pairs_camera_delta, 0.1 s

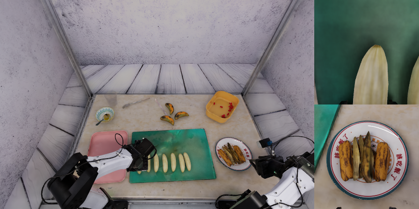R 445 250 734, -17 1 99, 96 -21 17, 40. L -95 322 865, 0 46 89, 100 -3 2, 35. Camera 888, -1 -66 -75

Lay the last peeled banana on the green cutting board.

R: grip=-1 | L: position x=-1 y=-13 z=-19 rotation rx=-0.2 ry=+0.0 rz=+0.0 grip=+1
